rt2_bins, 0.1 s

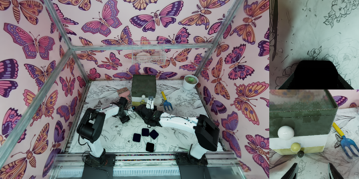R 334 -44 165, 86 -15 -48, -17 -99 0, 51. L 302 145 15, 12 -21 -97, -90 -43 -2, 57. Camera -105 61 898, 63 0 -78, -1 -100 -2

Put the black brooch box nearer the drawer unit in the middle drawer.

0 128 128 128 128 128 128 116 125 129 130 130 131 128 213
